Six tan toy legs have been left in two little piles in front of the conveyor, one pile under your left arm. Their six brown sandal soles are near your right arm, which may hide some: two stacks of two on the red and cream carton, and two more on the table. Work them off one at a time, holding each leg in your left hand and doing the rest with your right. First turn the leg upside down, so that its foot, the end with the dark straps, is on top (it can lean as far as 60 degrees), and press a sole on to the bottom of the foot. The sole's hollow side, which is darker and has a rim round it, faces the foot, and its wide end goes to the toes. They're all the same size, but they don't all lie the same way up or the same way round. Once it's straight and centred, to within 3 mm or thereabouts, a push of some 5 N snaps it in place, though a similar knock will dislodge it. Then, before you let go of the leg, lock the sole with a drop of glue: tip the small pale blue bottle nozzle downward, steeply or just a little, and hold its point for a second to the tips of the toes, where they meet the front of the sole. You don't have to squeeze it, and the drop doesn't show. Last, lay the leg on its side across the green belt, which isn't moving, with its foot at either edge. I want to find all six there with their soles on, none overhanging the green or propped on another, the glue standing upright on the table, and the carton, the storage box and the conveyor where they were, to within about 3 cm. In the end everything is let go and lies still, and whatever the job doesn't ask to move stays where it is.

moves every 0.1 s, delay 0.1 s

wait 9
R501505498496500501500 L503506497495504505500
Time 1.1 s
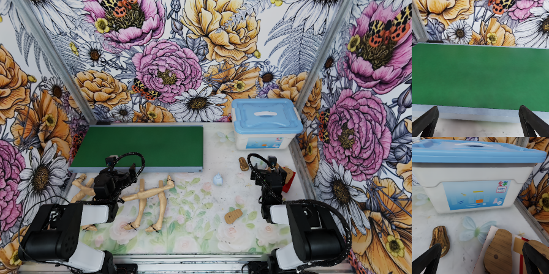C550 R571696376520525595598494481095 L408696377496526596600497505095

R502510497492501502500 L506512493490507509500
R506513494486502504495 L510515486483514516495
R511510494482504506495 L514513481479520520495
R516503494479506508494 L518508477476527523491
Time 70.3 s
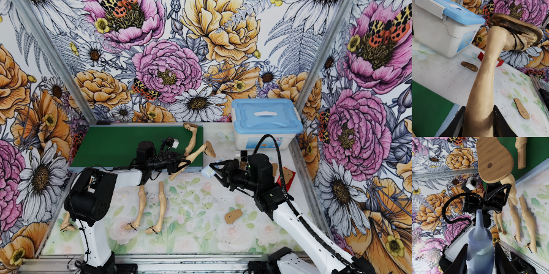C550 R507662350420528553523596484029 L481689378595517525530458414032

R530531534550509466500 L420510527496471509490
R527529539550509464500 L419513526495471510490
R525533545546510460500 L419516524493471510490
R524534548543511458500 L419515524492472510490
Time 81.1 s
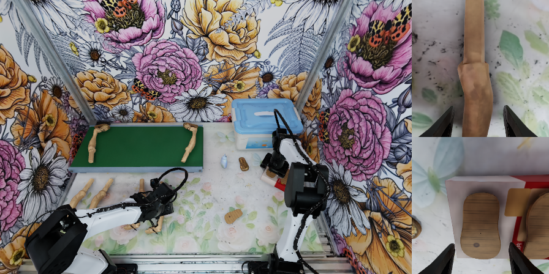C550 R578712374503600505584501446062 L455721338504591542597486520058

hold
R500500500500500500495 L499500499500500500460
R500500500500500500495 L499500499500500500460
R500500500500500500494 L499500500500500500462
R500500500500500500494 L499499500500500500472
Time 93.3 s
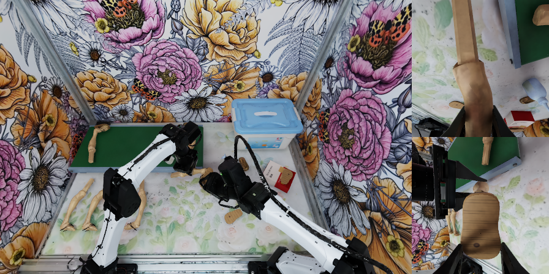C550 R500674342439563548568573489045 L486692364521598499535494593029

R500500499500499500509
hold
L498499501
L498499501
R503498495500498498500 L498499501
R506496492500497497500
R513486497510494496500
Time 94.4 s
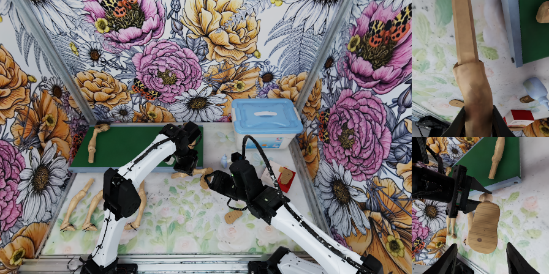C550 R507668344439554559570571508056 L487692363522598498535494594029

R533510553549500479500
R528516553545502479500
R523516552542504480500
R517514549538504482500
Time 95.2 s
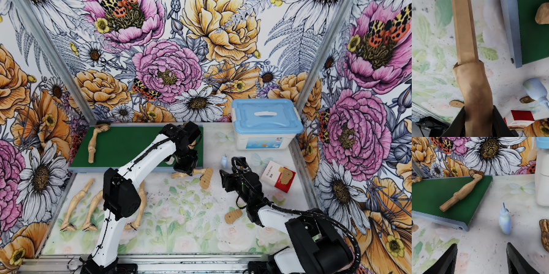C550 R524694370459529586591522536056 L487692364522598498535494594029

R513529533520506486500
R511528523513504490500
R508522517508503493500
R504501514508502497500
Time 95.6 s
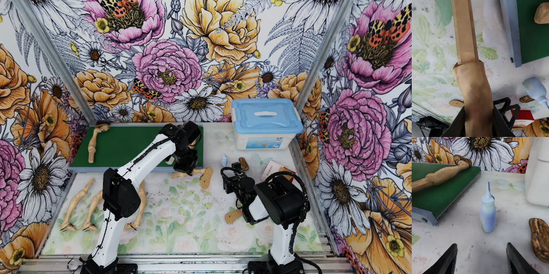C550 R528712377467527590594503534056 L487692364522598498535494594029

R501491512508501499500
R501492508506501500500
R502496506503501500500
R502500506
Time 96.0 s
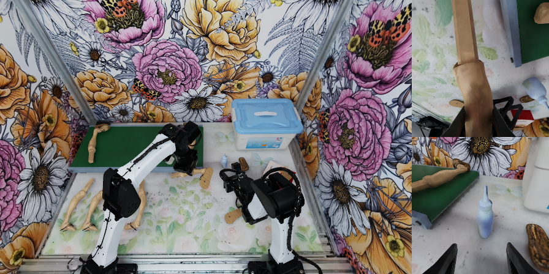C550 R527710379467522592594500534056 L487692364522598498535494594029

R502502505
R502502504
R501502502
hold
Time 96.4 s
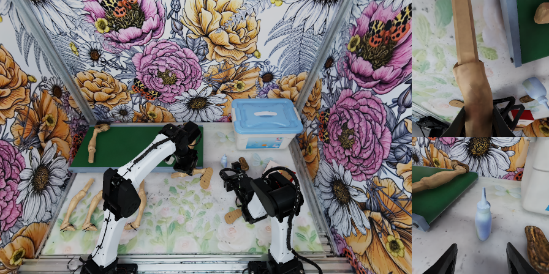C550 R528710380467522592594500533056 L487692364522598498535494594029

hold
hold
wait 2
R499502503
R498504506
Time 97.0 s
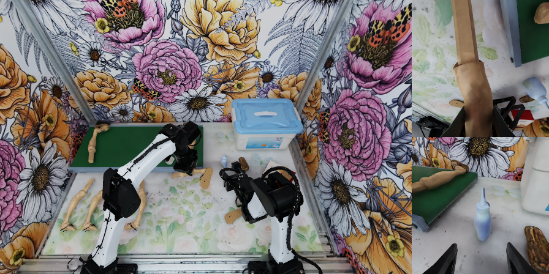C550 R528710380468521592594500533056 L487692364522598498535494594029

R496506513
R495507518
R493507524
R492508526
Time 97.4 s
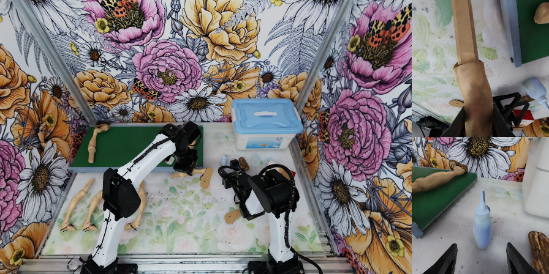C550 R526711385468520593594500533056 L487692364522598498535494594029

R492509524
R493511520496500499500
R495511513496499498500
R497512508496499498500
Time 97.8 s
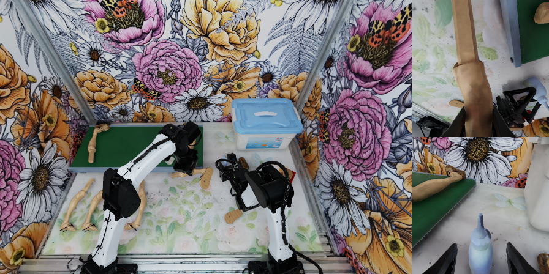C550 R524711395468517593595500532056 L487692364522598498535494594029

R498511502496499499500
R499510500496499499500
R499509498496499499500
R499508498497499499500
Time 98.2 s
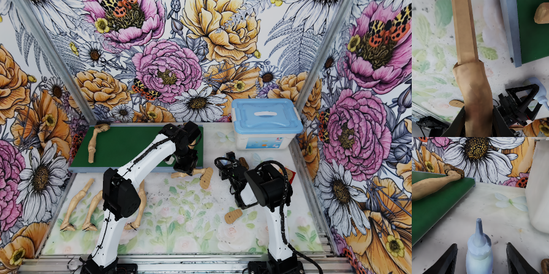C550 R524712396468518593595500532056 L487692364522598498535494594029

R499507498497499499500
R499507499497499499500
R499506499497499499500
R499504499
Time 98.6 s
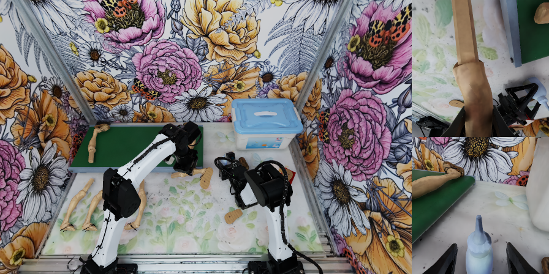C550 R524713396469520593595500532056 L487692364522598498535494594029

R499502499
hold
hold
R499498500
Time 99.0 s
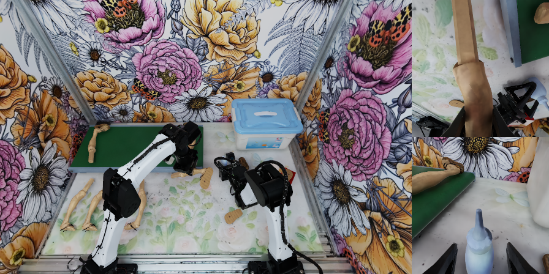C550 R524714395468522592595499532056 L487692364522598498535494594029

R499498500
hold
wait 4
R500498500501500501495
R500498500501500501495
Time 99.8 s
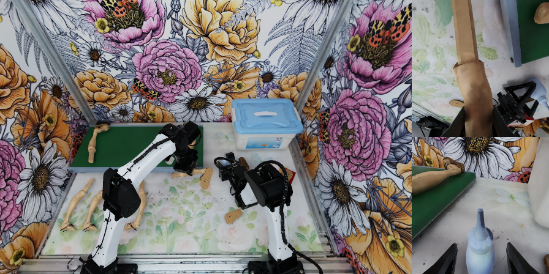C550 R523714395468522592594500533055 L487692364522598498535494594029

R500498500501500500494
R500498500501501500494
R500499500501501500494
R500498500501500500494
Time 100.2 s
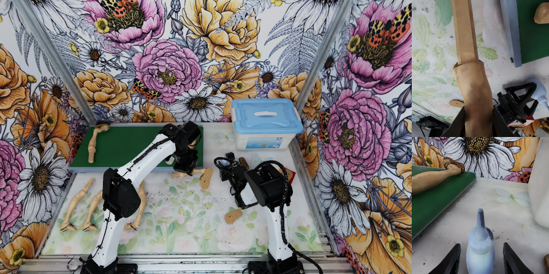C550 R523714395468522592594500533047 L487692364522598498535494594029

R500499500500500501494
R500499500500501500494
R500499500500501500494
R500499500500500500494
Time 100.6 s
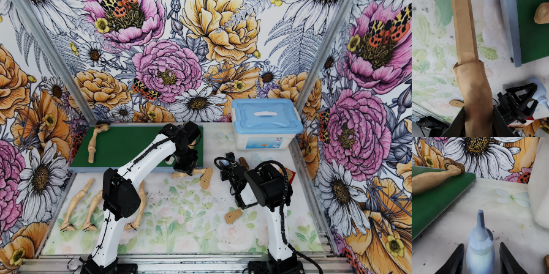C550 R523714395468522592594500533039 L487692364522598498535494594029

R500500500500500500494
R500500500500500500494
R500499500500500500494
R500500500500500500494
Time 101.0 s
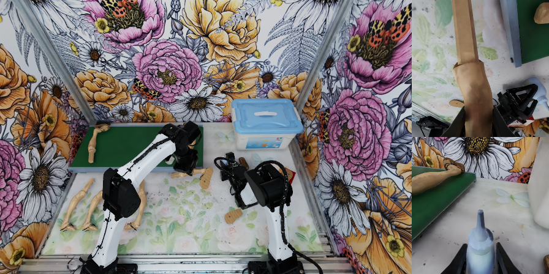C550 R523714395468522592594500533031 L487692364522598498535494594029

R500500500500500500494
R500500500500500500495
R500499500500500500495
R501497497500500500507
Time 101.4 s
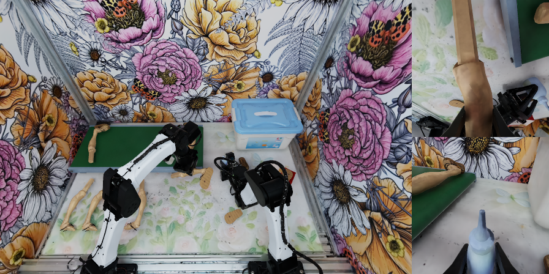C550 R523714395468522592594500533029 L487692364522598498535494594029

R502494495499500500500
R505482488499502501500
R508471481499504503500
R509455472501507507500
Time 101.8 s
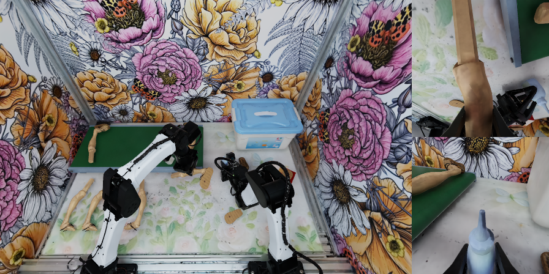C550 R525710393469522592595500532029 L487692364522598498535494594029

R509448465502510511500
R504448453503511516500
R503451447504511520500
R506455443504511525500
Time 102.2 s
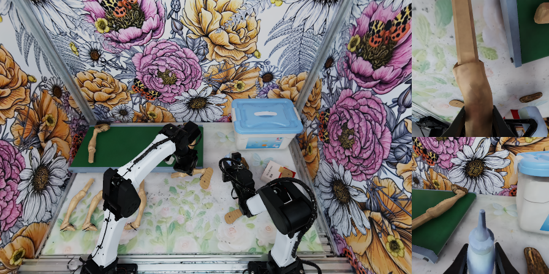C550 R525692381472512595596509527029 L487692364522598498535494594029

R509456442504510529500
R511457441504508536500
R511459441504505541500
R506466445501500546500
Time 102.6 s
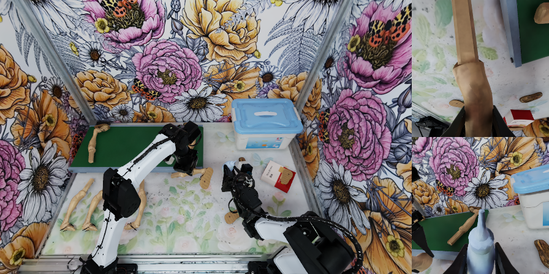C550 R524674361475495597590536525029 L487692364522598498535494594029

R501472449499496550500
R490479457494491551500
R481483463490487552500
R466487471486484551500
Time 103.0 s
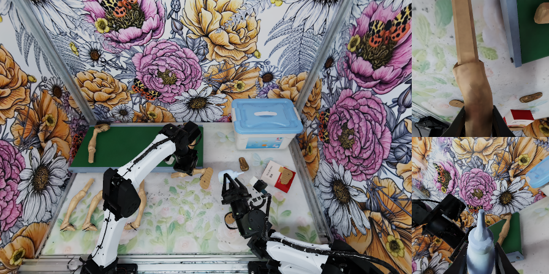C550 R521662343472480594558574533029 L487692364522598498535494594029

R454488476483482550500
R442491482479483549500
R435494484477484549500
R435502486475487546500
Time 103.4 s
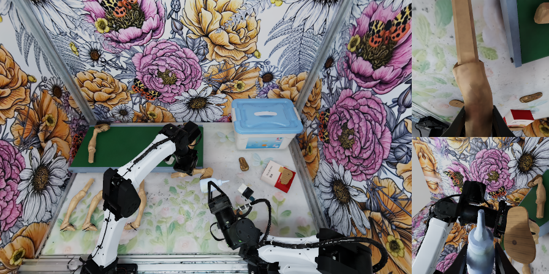C550 R503659334461481590511596525029 L487692364522598498535494594029

R436510487475489543500
R450514493479492535500
R461516498483494528500
R481514507489498518500
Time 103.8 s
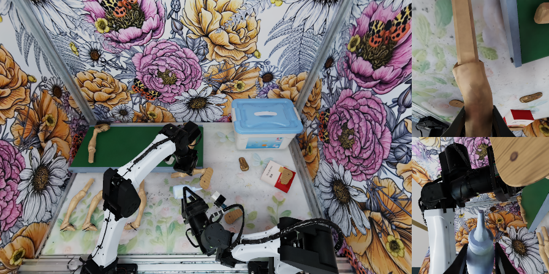C550 R482663330456486589473596502029 L487692364522598498535494594029

R494512512494499510500
R502509513497501505500
R504508513
R501508507
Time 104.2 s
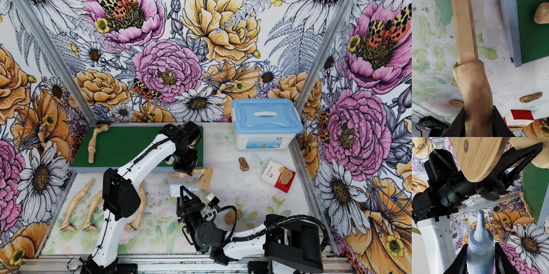C550 R480666333459487590461592495029 L487692364522598498535494594029

R498508503
R497508500499498497500
R497509500499498496500
R497509501499498496500
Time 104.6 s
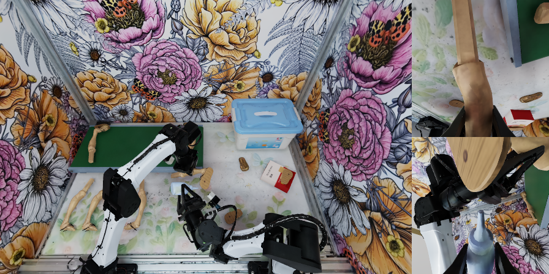C550 R480665334459486590459591495029 L487692364522598498535494594029

R497509501499498496500
R498509501499499496500
R498508500499499496500
R499507500500500497500
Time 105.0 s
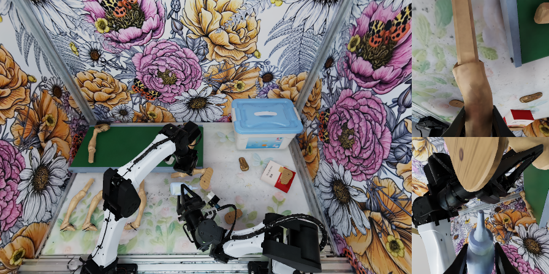C550 R480666334458487590460592494029 L487692364522598498535494594029

R500505500
R501503500
hold
R501497500
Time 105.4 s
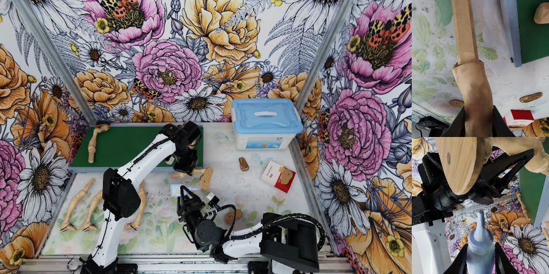C550 R479669334457489590463593494029 L487692364522598498535494594029

R501496500
R501496500
R501497500
R501497500
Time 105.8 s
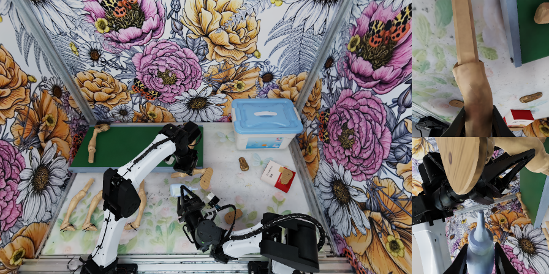C550 R479668334457488590463593494029 L487692364522598498535494594029

R501498500
hold
hold
R501499501
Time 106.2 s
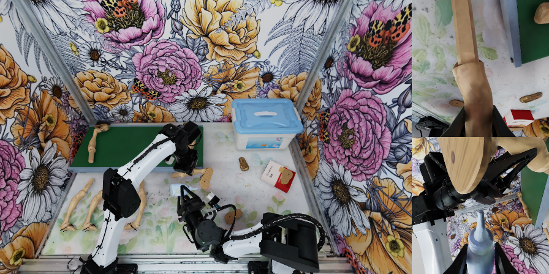C550 R479668334457488590462592495029 L487692364522598498535494594029

R502499501500499501500
R505502503
R507505504
R508506505
R507506505500498501500
R506503505
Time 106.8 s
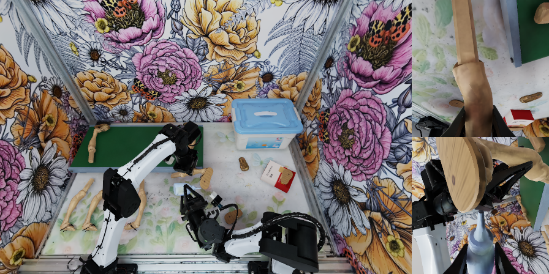C550 R482670336458488590463593495029 L487692364522598498535494594029

R504501505
R502498503
R502496502499498502500
R501495500
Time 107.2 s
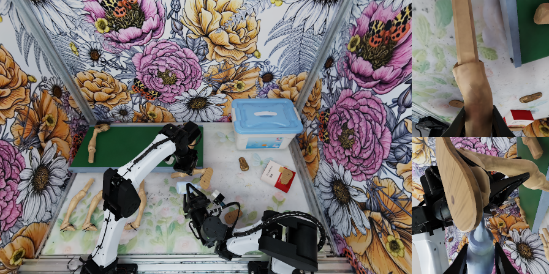C550 R484671338458489590464593495029 L487692364522598498535494594029

R501495500
R501496500
R500498500
R500498500
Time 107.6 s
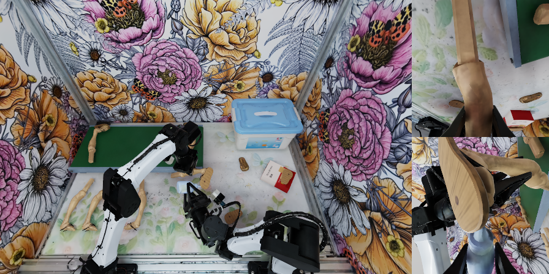C550 R484671338458489590463593495029 L487692364522598499535494594029

hold
hold
hold
hold
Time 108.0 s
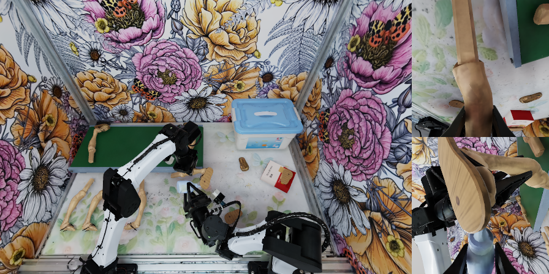C550 R485670338457489590463593494029 L487692364522598499535494594029

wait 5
R499500499500501500500
R498501498500502500500
R493500493500503499500
R489500489500504499500
R482492479502500497500
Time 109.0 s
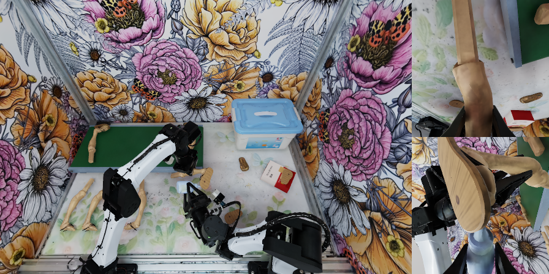C550 R484670337457489590463593494029 L487692363521598498535494594029

R478485473505495496500
R495474473513490492500 L495498507504505500490
R512463475520487489500 L489496512508511500490
R541462484528492483500 L471492523513518501490
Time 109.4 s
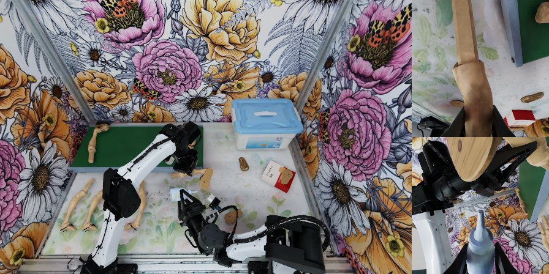C550 R481665328448485584469595498029 L486692363521598498538493592029

R559467493535499478500 L454486533517522502490
R562481504536510471500 L438480542521524503490
R555489508536518465500 L430478546524526504490
R541493512532523461500 L428483547524527507490
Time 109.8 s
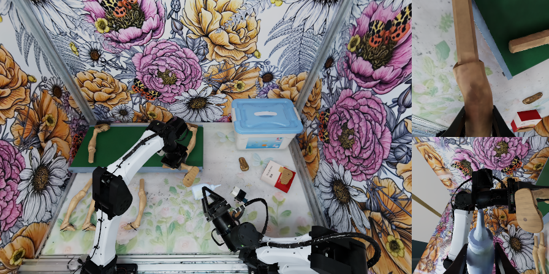C550 R501658329449472581487596525029 L472690372520598506553484584029

R535496516529527459500 L430488548524528510490
R528499520525529457500 L431494551523528513490
R526501523522530456500 L431498552523528515490
R521505526518528454500 L429500552522527517490
